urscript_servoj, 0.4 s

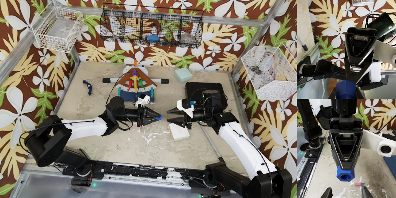R joints 16 62 47 -27 -68 -43, 198 -80 245, 0 97 -26, 100 0 3, 38. L joints -40 79 31 49 49 -90, 197 -27 232, 0 -100 0, 0 0 100, 23. Camera -158 2 876, 57 2 -82, 8 -100 3
servoj([0.2824, 1.0831, 0.8159, -0.4713, -1.1786, -0.7430]) # right
rq_move(153) # right
servoj([-0.6973, 1.3874, 0.5487, 0.8570, 0.8561, -1.5763]) # left
rq_move(192) # left

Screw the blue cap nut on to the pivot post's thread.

servoj([0.2735, 1.0795, 0.8109, -0.4883, -1.1853, -0.7354]) # right
rq_move(152) # right
rq_move(255) # left
